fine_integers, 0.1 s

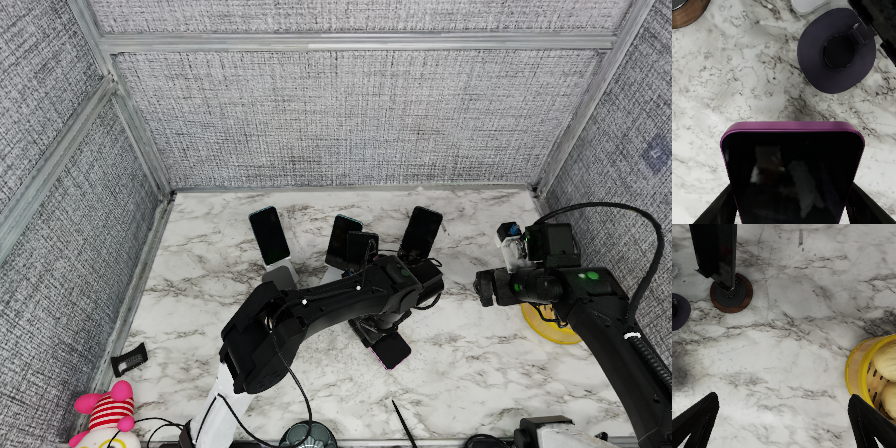R 288 -275 196, 55 10 -83, 17 -98 0, 92. L 250 -23 90, 21 11 -97, 60 -80 4, 71. Camera -140 57 896, 64 0 -77, -1 -100 -1
28807,-27463,19626,-29485,-2569,-8957,9200,25034,-2343,9031,-29198,-9789,-3748,7106

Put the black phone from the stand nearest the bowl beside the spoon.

28812,-27462,19638,-29494,-2565,-8968,9200,22253,-5858,7863,-29158,-10466,-1996,5620
